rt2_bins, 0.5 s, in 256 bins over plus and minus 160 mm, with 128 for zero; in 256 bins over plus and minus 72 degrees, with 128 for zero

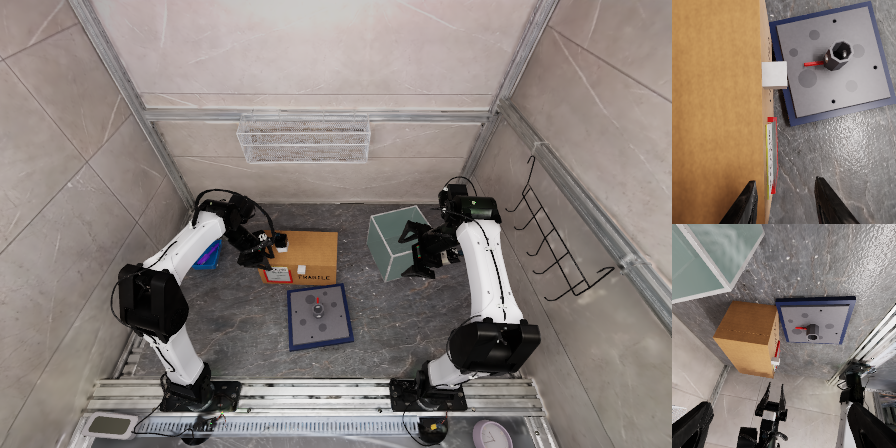R 275 -238 291, 15 49 -86, -99 4 -15, 94. L 330 148 180, -3 -46 -89, -100 5 1, 39. Camera -131 -48 905, 65 -1 -76, 0 -100 1

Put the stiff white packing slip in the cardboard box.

0 128 128 128 128 128 128 1 102 142 135 128 128 128 148
